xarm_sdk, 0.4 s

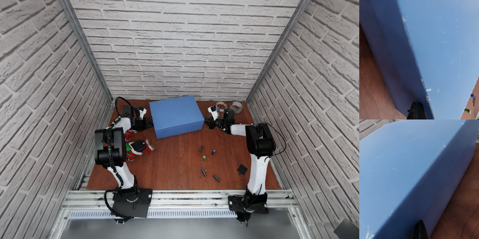R 497 -77 77, 38 85 -35, 80 -50 -34, 0. L 399 267 107, 45 -62 -64, -4 -73 68, 0. Camera -135 83 886, 61 1 -79, 7 -100 4
right.set_servo_cartesian([496.6, -77.3, 76.8, -136.1, -60.6, 18.0])
right.set_gripper_position(0)
left.set_servo_cartesian([398.7, 267.3, 106.5, 133.4, -20.9, 17.6])
left.set_gripper_position(0)

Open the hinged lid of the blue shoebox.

right.set_servo_cartesian([492.1, -71.0, 91.9, -134.9, -62.2, 18.3])
left.set_servo_cartesian([397.6, 263.7, 103.5, 132.4, -20.0, 16.9])
